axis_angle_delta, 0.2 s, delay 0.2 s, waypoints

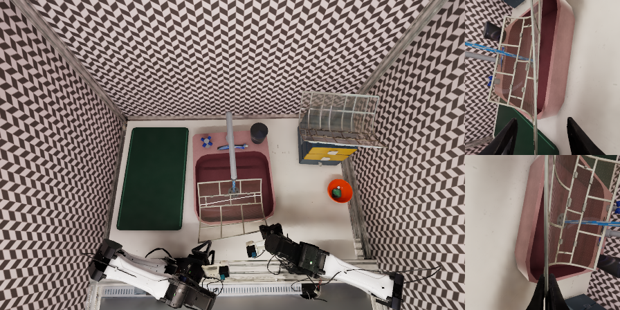R 141 -86 178, 48 44 -76, 75 23 62, 2. L 74 116 170, 73 -41 -55, -65 -19 -73, 51. Camera 89 27 1150, 35 0 -94, -1 -100 0

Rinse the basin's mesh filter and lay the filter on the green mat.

right position: 0.1 -0.2 0.0; rotation: -0.77 -0.60 -0.22 0.8; gripper: 0.0
left position: 0.5 -0.3 0.3; rotation: -0.31 -0.93 0.19 2.6; gripper: 5.1
